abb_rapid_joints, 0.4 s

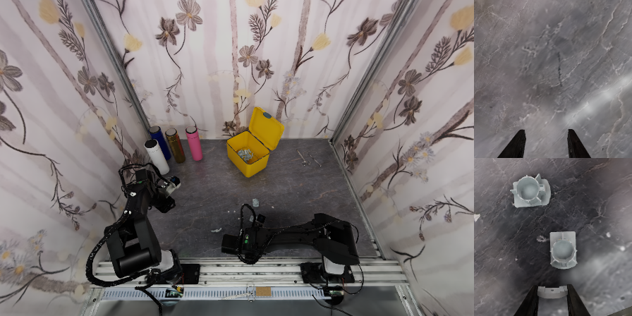R joints 80 105 66 -52 24 105, 117 -10 34, 40 -11 -91, -40 -91 -7, 28. L joints 23 82 52 -49 18 54, 270 362 79, 28 -20 -94, -58 -82 0, 41. Camera -131 62 897, 63 -1 -77, -1 -100 1
T_ROB_R: MoveAbsJ [80.4,105.2,66.0,-52.4,24.5,105.4], vmax, fine, tool0;
T_ROB_R: g_MoveTo 28.3;
T_ROB_L: MoveAbsJ [22.7,81.8,52.5,-49.4,17.8,54.4], vmax, fine, tool0;
T_ROB_L: g_MoveTo 41.1;

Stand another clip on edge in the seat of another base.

T_ROB_R: MoveAbsJ [78.9,106.6,64.2,-51.9,25.7,103.1], vmax, fine, tool0;
T_ROB_R: g_MoveTo 23.6;
T_ROB_L: g_MoveTo 41.4;
